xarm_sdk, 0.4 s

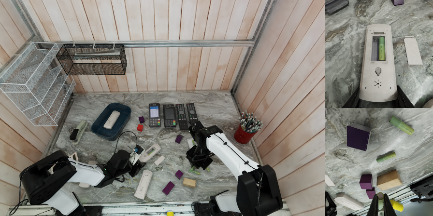R 172 -214 91, -12 16 -98, -74 -67 -2, 9. L 240 45 13, 53 -57 -63, -73 -68 0, 48. Camera -138 -68 891, 64 -1 -77, -2 -100 -1
right.set_servo_cartesian([172.3, -214.5, 91.4, -178.9, 11.5, -47.7])
right.set_gripper_position(85)
left.set_servo_cartesian([240.0, 45.0, 13.2, -180.0, -51.2, -47.2])
left.set_gripper_position(443)

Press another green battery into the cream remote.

right.set_servo_cartesian([212.3, -158.6, 95.0, -176.9, 8.7, -49.4])
right.set_gripper_position(28)
left.set_servo_cartesian([240.0, 45.1, 13.2, -179.8, -51.2, -47.3])
left.set_gripper_position(380)
